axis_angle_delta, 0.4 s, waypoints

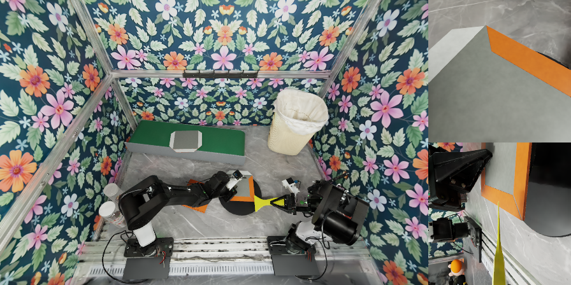R 141 -231 129, 21 90 -38, 2 -39 -92, 7. L 238 -77 89, 41 -69 -60, -86 -51 -1, 0. Camera -146 42 898, 64 -2 -77, -2 -100 1

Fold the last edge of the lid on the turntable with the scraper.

right position: 0.9 -3.0 0.0; rotation: 0.25 0.57 -0.78 3.5; gripper: 0.0
left position: 0.8 0.0 -0.8; rotation: 0.75 0.66 -0.01 2.6
